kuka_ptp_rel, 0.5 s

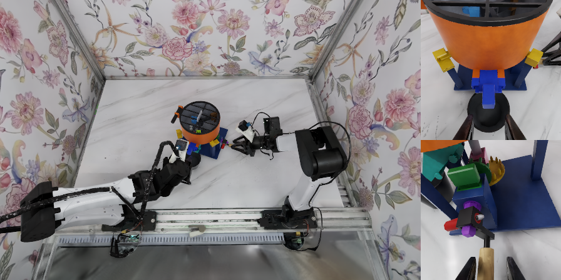R joints 9 102 39 9 -54 -34, 312 -113 44, 20 85 -48, 91 -34 -23, 30. L joints -67 57 28 -10 -39 -27, 205 88 142, 81 -31 -51, -36 -93 0, 31. Camera -159 4 903, 50 -1 -87, -1 -100 0

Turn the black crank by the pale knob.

R: PTP_REL {A1 0.07, A2 -0.16, A3 0.07, A4 -0.14, A5 0.05, A6 0.16}
R: GRIP(26.3)
L: PTP_REL {A1 0.00, A2 -0.10, A3 0.00, A4 0.00, A5 0.00, A6 0.00}
L: GRIP(30.3)
